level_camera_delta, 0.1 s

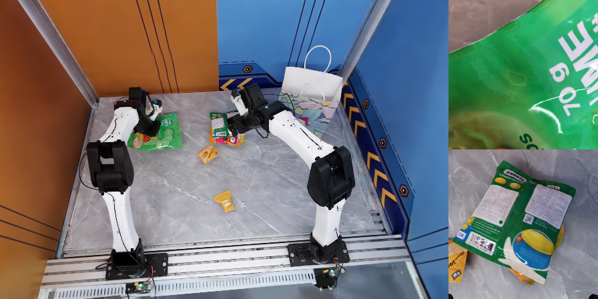R 58 782 580, -28 83 49, 87 0 49, 91. L -300 892 614, 7 96 28, 94 3 -35, 19. Camera 954, 0 86 51, 100 1 0

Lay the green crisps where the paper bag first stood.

R500500500500500500501 L505525497497503497498
